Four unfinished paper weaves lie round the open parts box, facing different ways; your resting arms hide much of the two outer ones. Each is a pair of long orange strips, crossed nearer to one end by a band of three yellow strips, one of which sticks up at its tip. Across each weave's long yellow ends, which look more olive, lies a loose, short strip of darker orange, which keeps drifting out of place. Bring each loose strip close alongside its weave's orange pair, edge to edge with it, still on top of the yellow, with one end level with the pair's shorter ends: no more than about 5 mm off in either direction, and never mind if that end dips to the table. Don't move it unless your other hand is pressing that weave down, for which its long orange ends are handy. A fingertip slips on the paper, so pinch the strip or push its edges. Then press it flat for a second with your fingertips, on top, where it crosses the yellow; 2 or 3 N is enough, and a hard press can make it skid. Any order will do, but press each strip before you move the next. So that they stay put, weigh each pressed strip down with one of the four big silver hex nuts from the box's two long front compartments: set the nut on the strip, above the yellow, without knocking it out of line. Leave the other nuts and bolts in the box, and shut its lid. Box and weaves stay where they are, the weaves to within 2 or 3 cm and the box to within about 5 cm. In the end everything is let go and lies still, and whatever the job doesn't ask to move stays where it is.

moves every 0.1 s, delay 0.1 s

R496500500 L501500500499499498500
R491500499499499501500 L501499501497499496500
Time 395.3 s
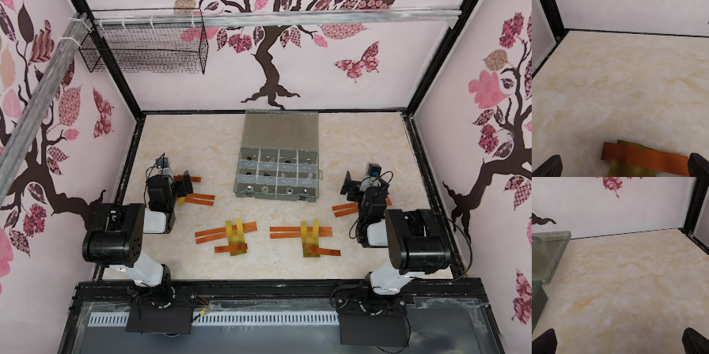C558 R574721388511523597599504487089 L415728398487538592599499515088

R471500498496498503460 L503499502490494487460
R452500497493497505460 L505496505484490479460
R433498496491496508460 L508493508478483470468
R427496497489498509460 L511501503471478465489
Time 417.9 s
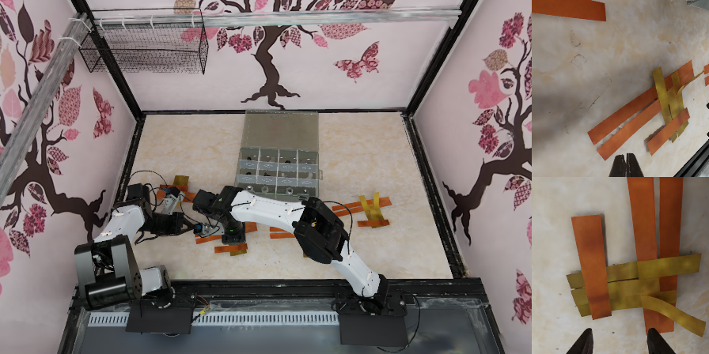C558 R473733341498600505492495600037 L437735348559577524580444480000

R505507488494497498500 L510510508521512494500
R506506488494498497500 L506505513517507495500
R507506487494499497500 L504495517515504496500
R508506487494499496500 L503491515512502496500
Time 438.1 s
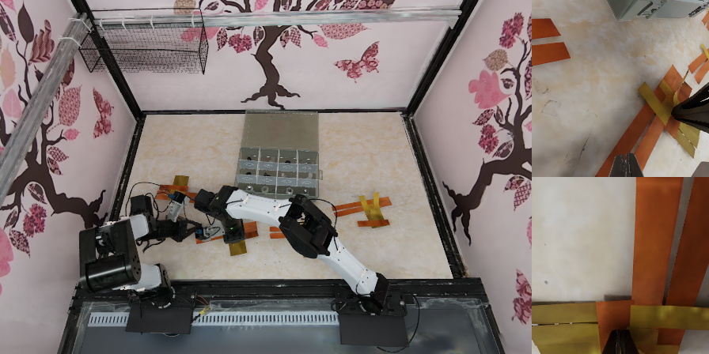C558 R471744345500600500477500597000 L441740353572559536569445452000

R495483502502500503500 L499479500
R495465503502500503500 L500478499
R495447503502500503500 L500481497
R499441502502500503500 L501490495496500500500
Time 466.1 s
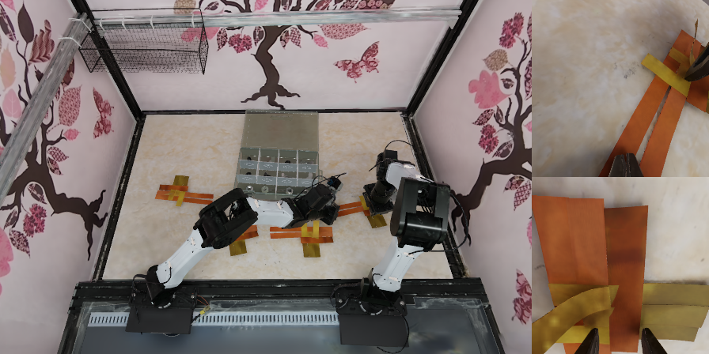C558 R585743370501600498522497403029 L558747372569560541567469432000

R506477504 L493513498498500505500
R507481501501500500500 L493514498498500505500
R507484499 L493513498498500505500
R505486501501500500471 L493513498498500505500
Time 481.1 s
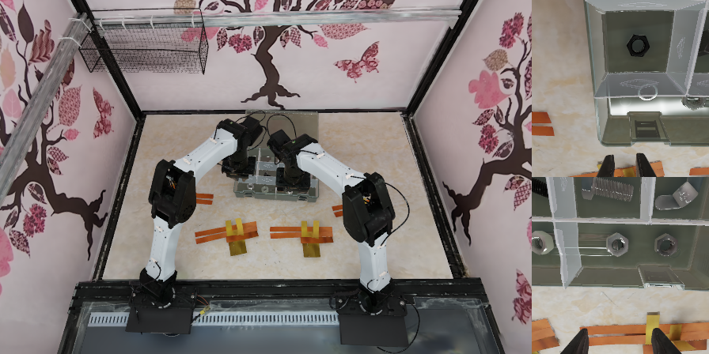C558 R515722376500600509600500495043 L474727389495600505600505493014

L503500504
R504502501 L505500502501499499530
R508504501500501499500 L506500500502499499530
R516508502 L512502491503499498517
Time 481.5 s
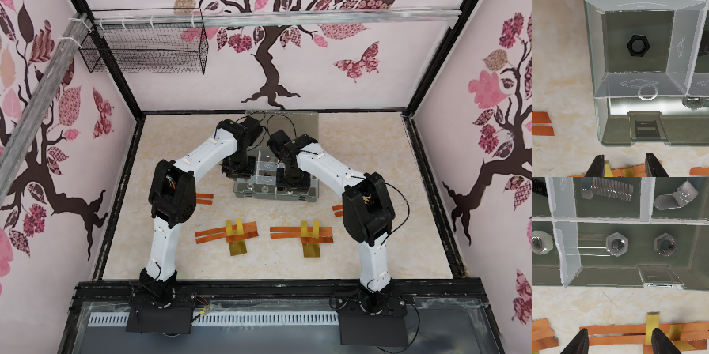C558 R515722376500600508600500495043 L474727389495600505600505493035

R522509505501502498500 L516503484504499497500
R518506506 L520499481506499496500
R510502507503501500500 L523490486509499494500
R502499506503499500500 L518485497509498493500
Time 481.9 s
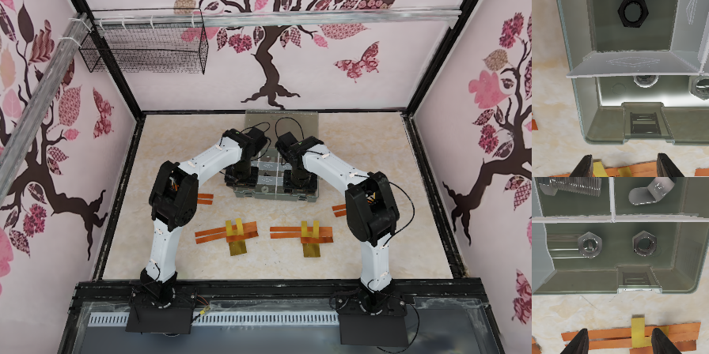C558 R521725376503600506600498491043 L476732382493600502599507492044

R500498505503499500500 L512485504508498494500
R500498504 L508488508506498496500
R500498504 L505489506505498497500
R500499503 L505489505505499497500
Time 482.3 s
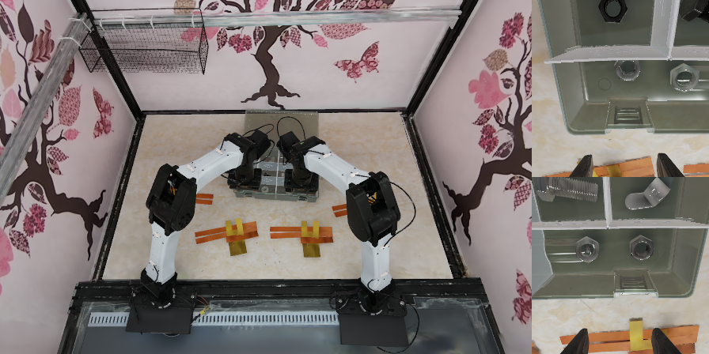C558 R522725376502600507600498491043 L479731381496600506600504493044

R500499502 L505489505505499497500
L504490505504499497500
L503492503503500498500
L502496501
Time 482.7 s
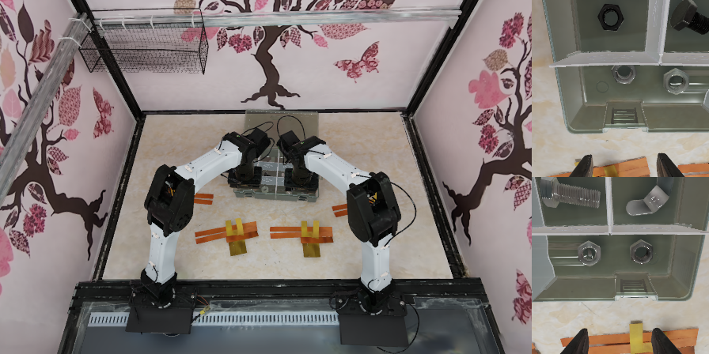C558 R522725377502600509600498492043 L480729382498600509600502494044

hold
hold
hold
hold
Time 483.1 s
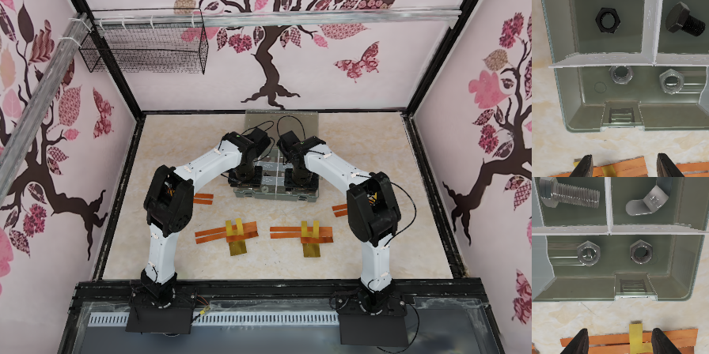C558 R522725377503600509600498492043 L480729382499600510600502494044

hold
R500499499 L499500506502500501500
R500497499 L500501511
R500496499 L500510526506500500500
R500495499 L501519539510501500500
R500495499 L501536537509501501500
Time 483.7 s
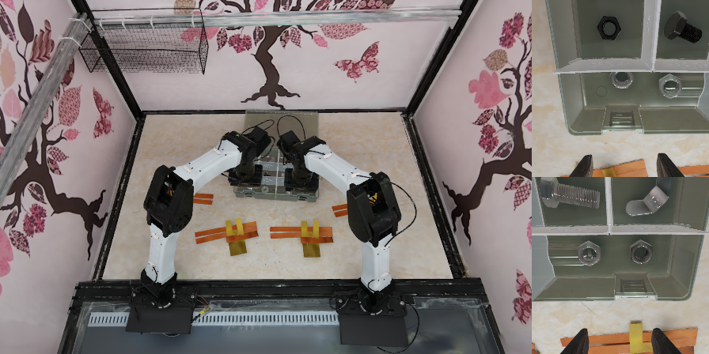C558 R522724377502600509600498492043 L481728384499599514600502494044

R500496500 L499550531506501502500
R500496500 L498551518502501502500
R499496500 L497546510
R499496500 L498536508
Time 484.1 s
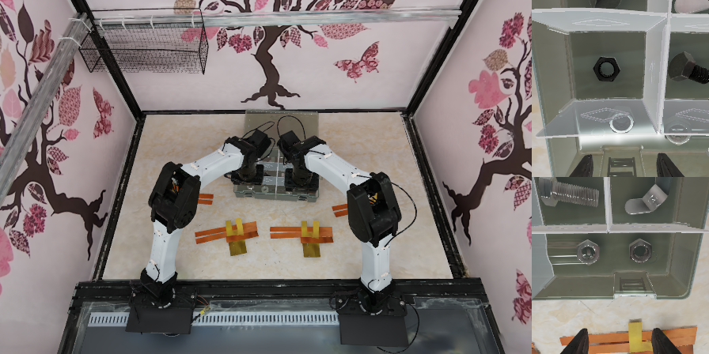C558 R522724377503600508600498492043 L481737391499598520600502494044

R499496501 L498530508
R499496501 L497527506
R499496502 L495525504498500503500
R499498501 L494522502497500503500
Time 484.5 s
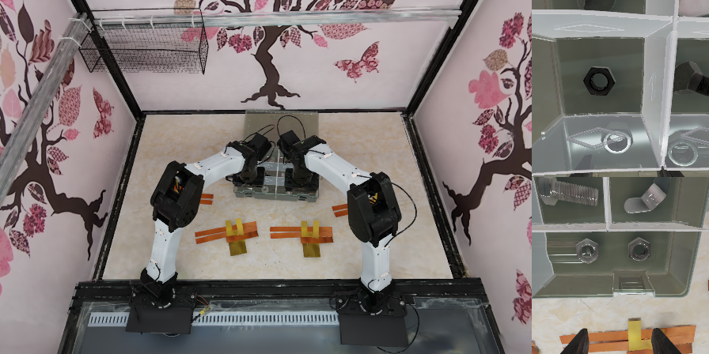C558 R522724377503600508600498492043 L482741392501597522600501493044

L493521501497500503500
L493520501497500503500
L493519501497500503500
L493519500497500503500
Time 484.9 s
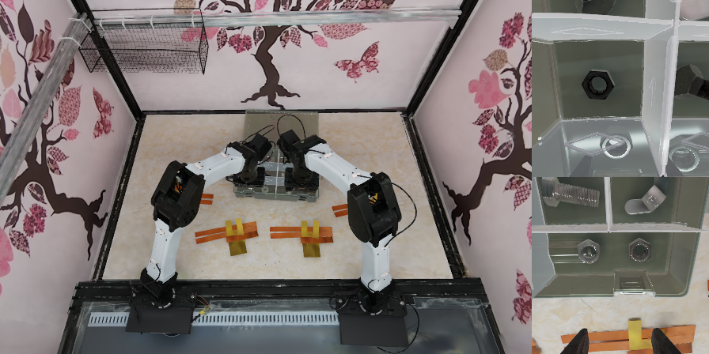C558 R522723377503600508600498492043 L482742393501597523600501493044

L494517500497500503500
L495510500
L498503500
hold
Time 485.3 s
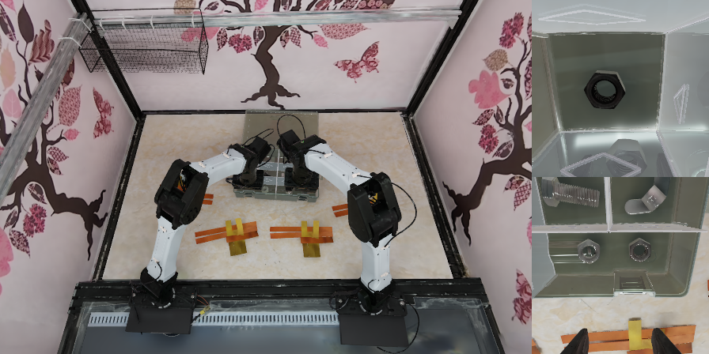C558 R522723377503600508600498492043 L480747393498598520600504494044

hold
hold
L501499500500500500472
L501499500500500500472
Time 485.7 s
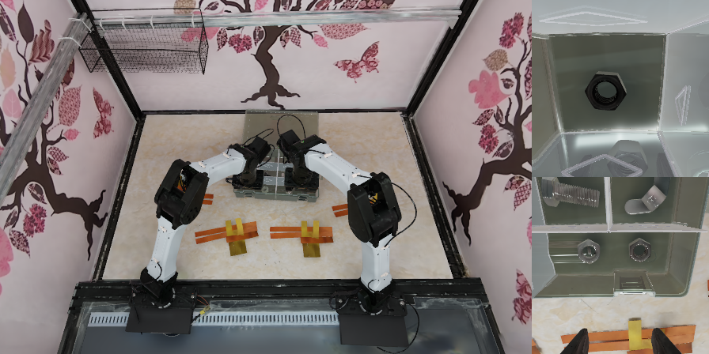C558 R522723377503600508600498492043 L480747393498598520600504493038

L501499500500500500485
L501499500500500500490
L501499500500500500490
L501499500500500500490
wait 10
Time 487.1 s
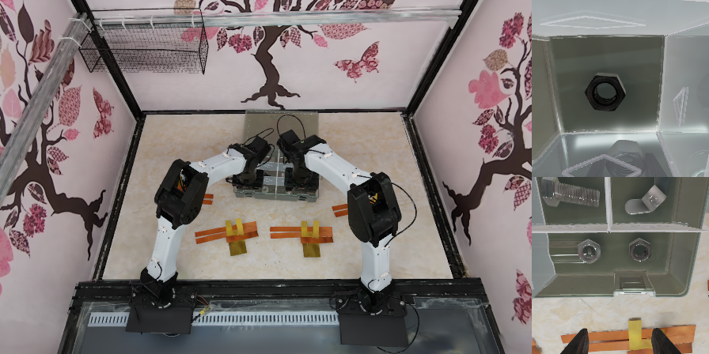C558 R522723377503600508600498492043 L480747393498598520600503493026

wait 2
L500494500
L500488500
R495500501 L500464501501500499490
R490501501 L500442500
R482503502 L499432499
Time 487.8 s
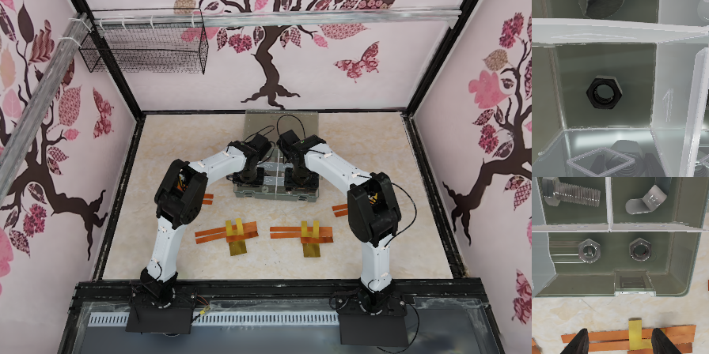C558 R522723377502600509600498492043 L481743394498598520600504493026

R476507503 L498428498
R482511502 L495446497
R492516500496502498500 L492465496
R501517499495503497500 L472483491
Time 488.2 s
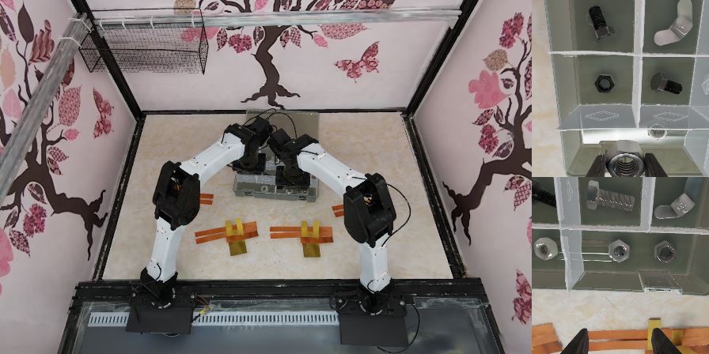C558 R514721377500599512600501494043 L483726396500598522600502493026

R503514500496503497500 L457489493
R503514500496502497500 L433489495
R503513500496502497500 L422486498
R503512499496501497500 L417487499503503497490
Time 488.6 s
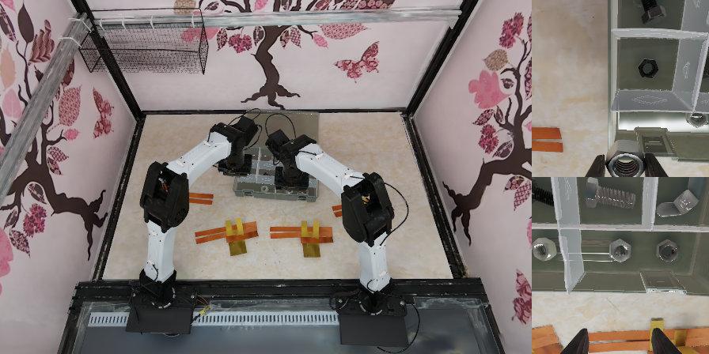C558 R514723377500599511600500493043 L467726393495598518600506496026

R503507499 L419488500503505496490
R502501500 L422491501503506496490
L423493500503507497490
L429501498503508497490
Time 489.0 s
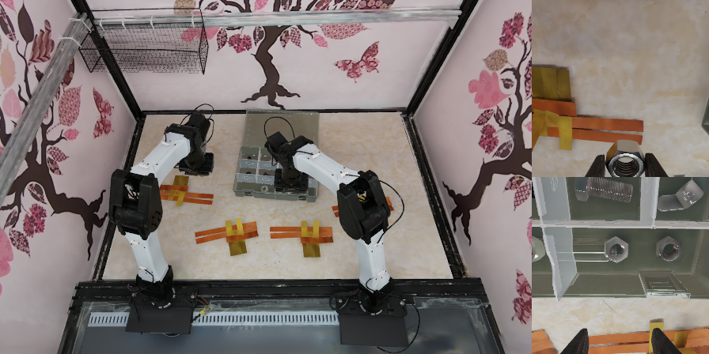C558 R514725377502600508600498492043 L433724393494598517600506500026

L436508497503509497490
L458525498503509497490
L477538501504508497490
L495538503504508497490
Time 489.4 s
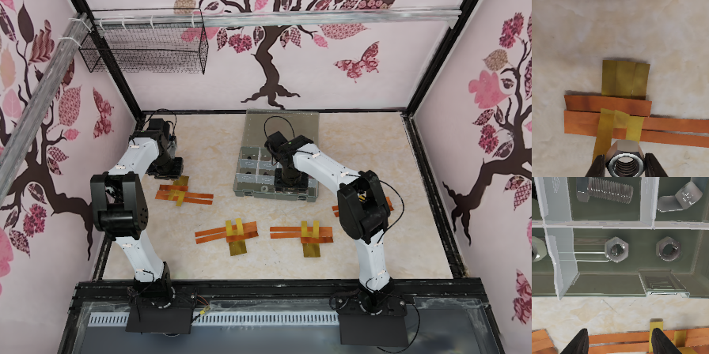C558 R514725377503600508600498492043 L414730391494599516600506500026

L505535506505507496490
L506522508505505496490
L507512506504503497490
L506504505503502497490
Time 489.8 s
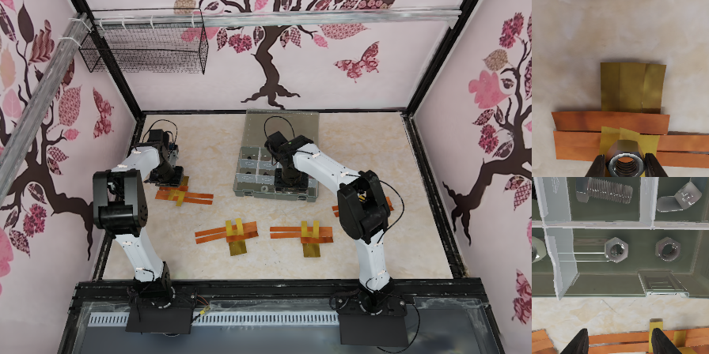C558 R514725377503600508600498492043 L413739391496598518600505495026

L506503502502502497490
L505504500501502497490
L506504499501502497490
L505504498500501497490
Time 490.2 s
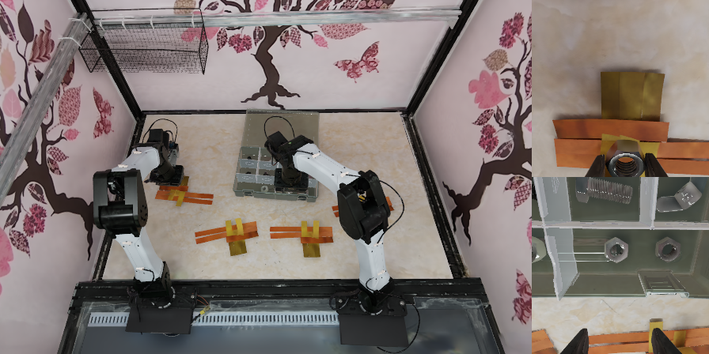C558 R514725377503600508600498492043 L413739393496598520600505494026

L503503498
hold
hold
hold
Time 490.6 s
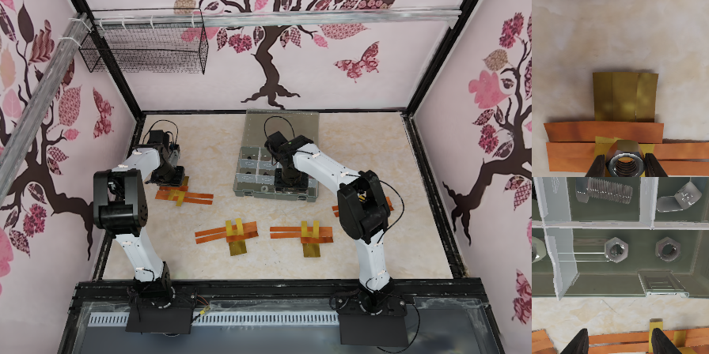C558 R514725377503600508600498492043 L414740392499598520600503494026

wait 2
R500501505 L500503499
R500501510 L501505500
R501510524498501501500 L501511500
R502519535497502501500 L500516502
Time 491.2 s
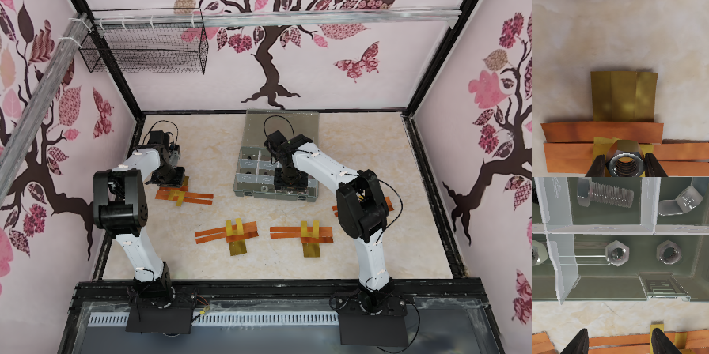C558 R514725379503600508600498492044 L414741392499598520600502494026

R502532530497501501500 L500515501
R501541517497500501500 L500511502
R498535504498498501500 L499506503
R494528501500497502500 L499505504
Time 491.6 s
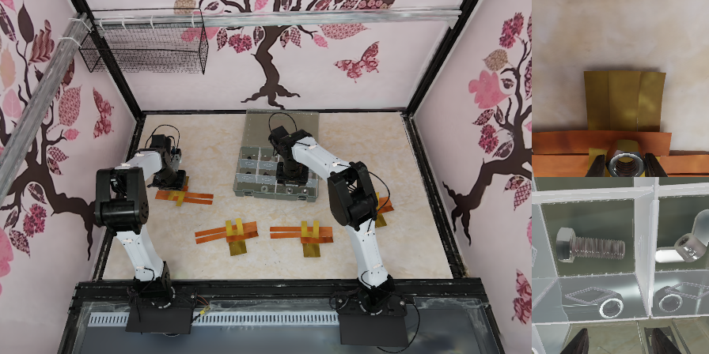C558 R516735389505600505599496488044 L414745392499598519600502493026

R494523500500498503500 L500505503
R494520499500498503500 L500504501
R495516499500498502500 L500502501
R495512498
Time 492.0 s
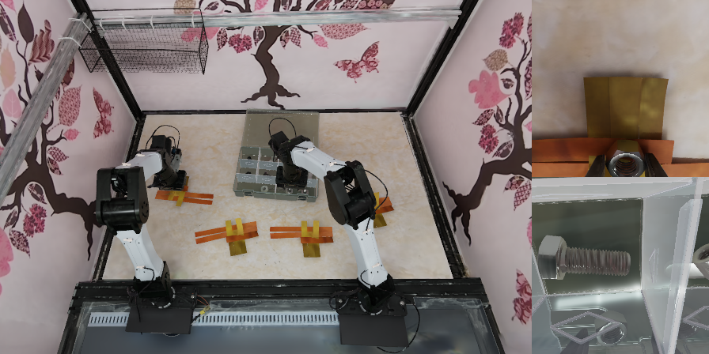C558 R516741389504600506599497488044 L414746392499598520600502493026

R496509498
R496507497
R496507497
R496507497
R496507497
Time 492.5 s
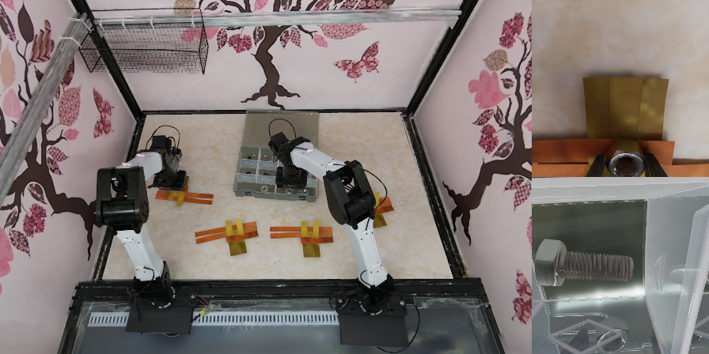C558 R516742389504600506599497489044 L414746392499598520600502493026

R497506497
R497504498
R498502498
hold
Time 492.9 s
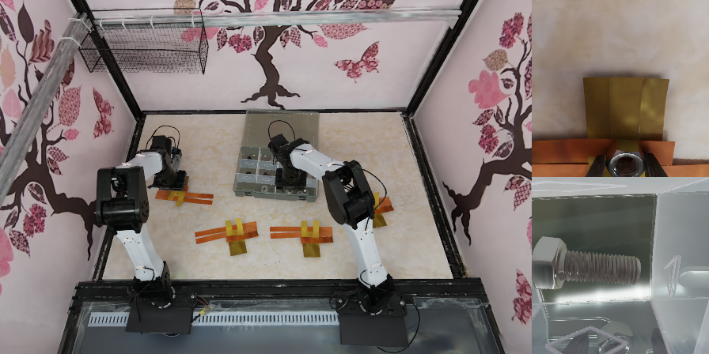C558 R515743389503600506599498490044 L414746392499598520600502494026

hold
hold
hold
hold
R501499499499500500472 L499499501500500501515
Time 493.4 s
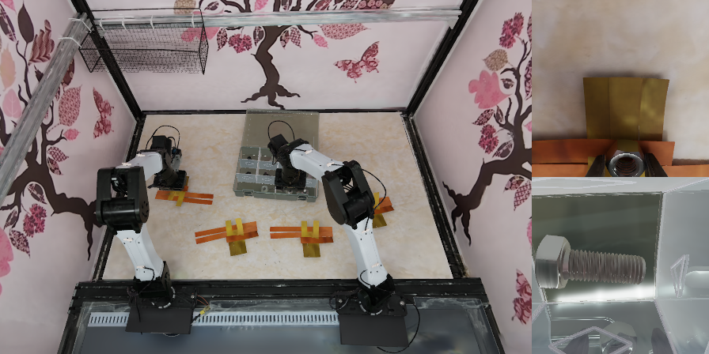C558 R515743389502600506599498490044 L414746392499598520600502494026

R501499499499500500472 L499499501500500501515
R501499499500500500484 L499499501500500500511
R501499500500500500491
R501499500500500500491
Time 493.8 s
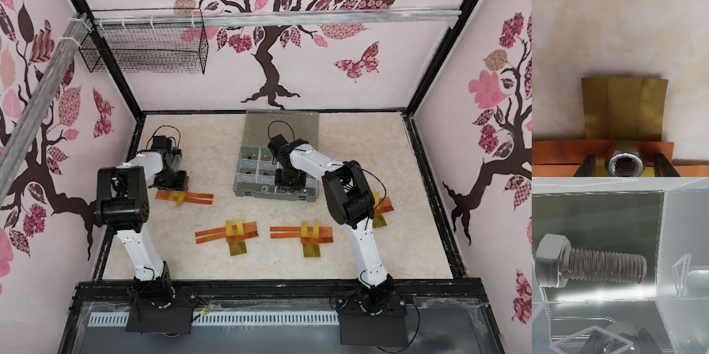C558 R515743388502600506600498490025 L415747392499598520600502494040

R501499500500500500491
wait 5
R501493500 L500497499
R501487500 L500493500501501500500
R501463500 L500482502
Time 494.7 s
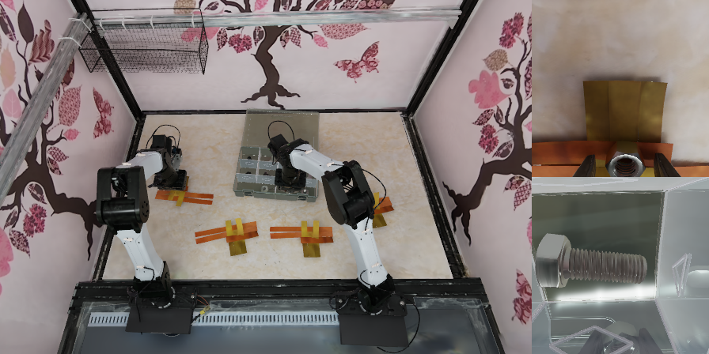C558 R515743388502600505600498490025 L415746393499598520600502494040

R500438502 L500473503502500500500
R497425507503500502490 L500456503
R497425505504500502490 L500445501503501500500
R502447495 L505446497
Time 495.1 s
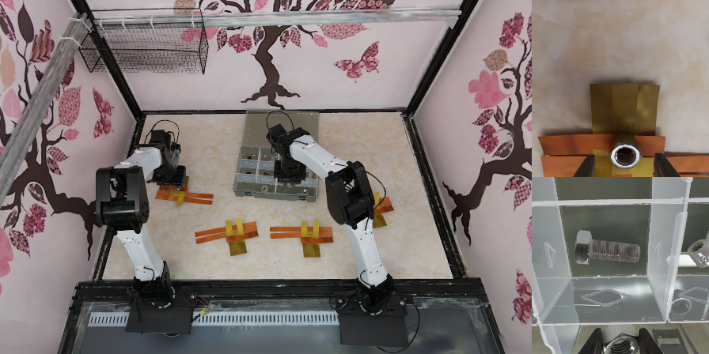C558 R514731390502600505600498491025 L415740395499598520600502494040

R505465490 L511454493
R510478476 L531474485498500501500
R512482465 L551487481496500501500
R517483444503501502490 L572492479496500500500
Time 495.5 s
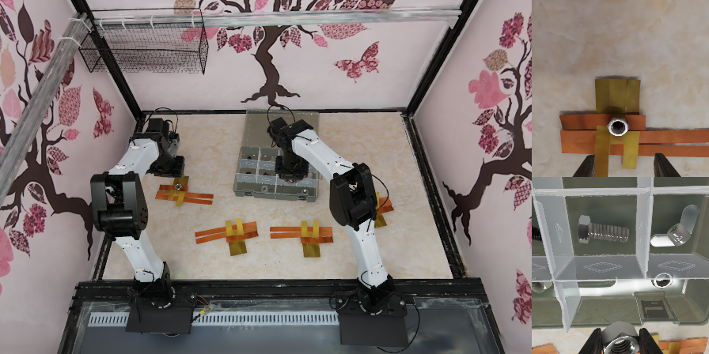C558 R517724385504600502599496491025 L419729395498598521600503493040

R515480436506501504490 L579491479497498500500
R514481432508501505490 L580490480498495500500
R514484433509502505490 L579491482498493500500
R511499442508503505490 L578496482496492501500
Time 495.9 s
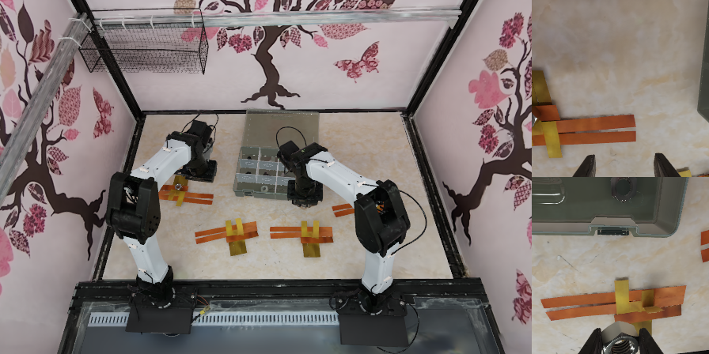C558 R525721360506600499600494493025 L447727389500598518599502486040

R510513450507504504490 L577502480494492502500
R504532472506504504490 L575504479494492503500
R498544490506504504490 L574502478494492503500
R492537506507504505490 L561503481495492503500
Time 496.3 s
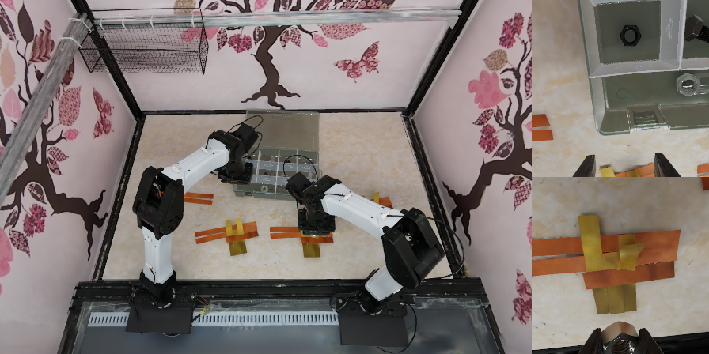C558 R532728340507600500600493494025 L477726385501599515599501486040

R488525513508503506490 L548506483495492503500
R486511516507503505490 L523507487496493504500
R488504513506502504490 L507506491496494504500
R491500510505502503490 L496503494497495503500
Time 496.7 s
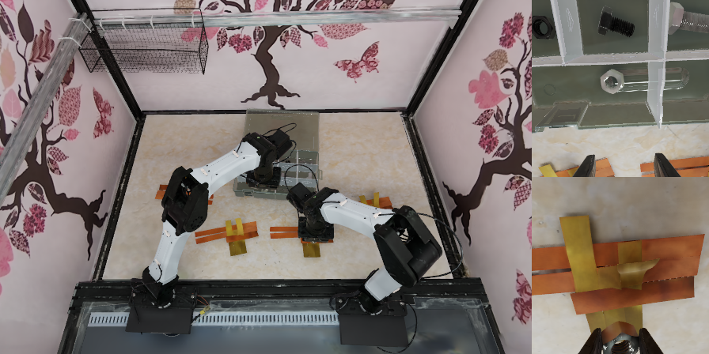C558 R532737340505600502600496492025 L495728380500599511599501489040

R493499508504502503490 L494501497499496503500
R495498506503502502490 L495501498499498502500
R496498505503502502490 L496501498
R497499504 L495501499
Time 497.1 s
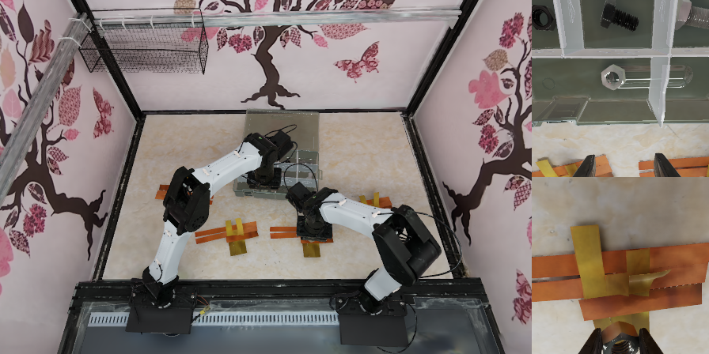C558 R530737341503600504600497491025 L495728380499599510600502492040

R497499503 L496501499
R498499502 L497501499
L498501500
hold
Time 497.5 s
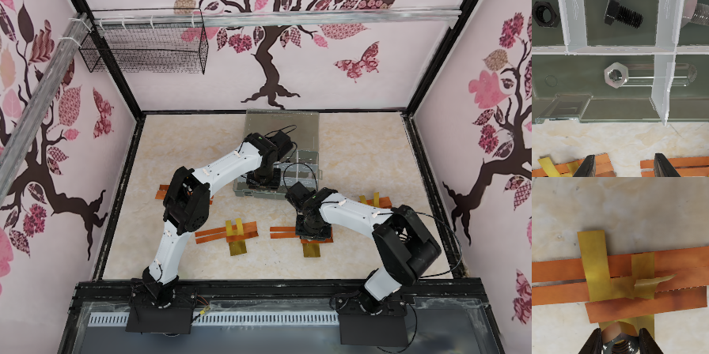C558 R529737342502600505599499490025 L494728379498600510600503492040

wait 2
R501501500 L499501505
R501504501 L499502510499500499500
R502510501 L499510524498500497500
R502515501 L499518536497501494500
R501515501 L500531532496502494500
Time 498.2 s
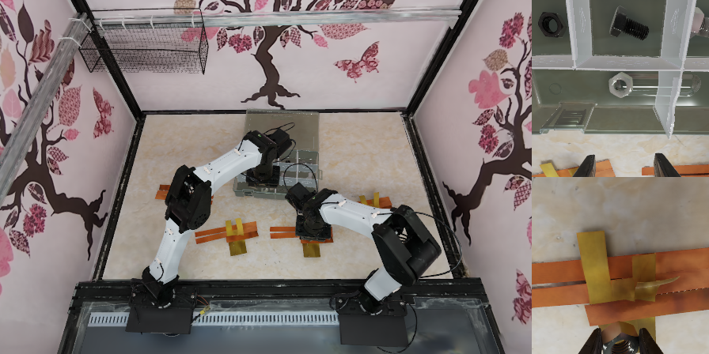C558 R530738342501600506599499490025 L493730384498600509600503494040

R501513502 L503539521497503495500
R500511502 L508534508499504495500
R501509502 L511528502500504495500
R501508501 L511522500500504495500
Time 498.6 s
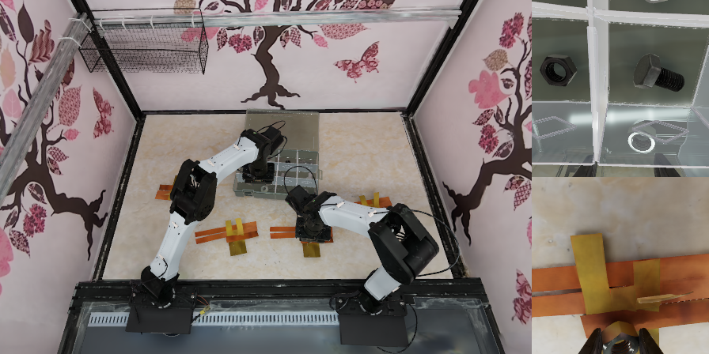C558 R529741342501600506599500490025 L490740391498600506600502496040

R502506501 L511519501501504495500
R502505500 L510515500500503496500
R502505500 L509512500500503497500
R503505499 L507510498499503498500
